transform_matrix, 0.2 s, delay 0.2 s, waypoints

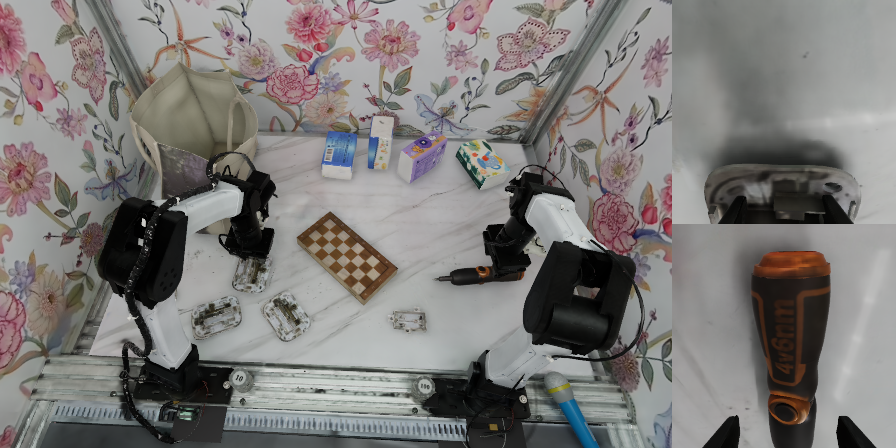R 280 -365 76, 1 0 -100, -99 -12 -1, 56. L 294 202 29, -5 2 -100, -9 -100 -1, 41. Camera -150 -14 859, 55 2 -83, 4 -100 0
right matrix: 0.118 -0.993 0.012 0.280 -0.993 -0.118 0.000 -0.365 0.001 -0.012 -1.000 0.076; gripper: 0.056
left matrix: 0.995 -0.090 -0.046 0.294 -0.089 -0.996 0.016 0.202 -0.047 -0.012 -0.999 0.029; gripper: 0.041

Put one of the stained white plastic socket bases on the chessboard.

right matrix: 0.116 -0.993 0.007 0.280 -0.993 -0.116 0.001 -0.365 -0.001 -0.007 -1.000 0.076
left matrix: 0.996 -0.094 0.000 0.298 -0.094 -0.996 0.008 0.199 -0.001 -0.008 -1.000 0.060; gripper: 0.000
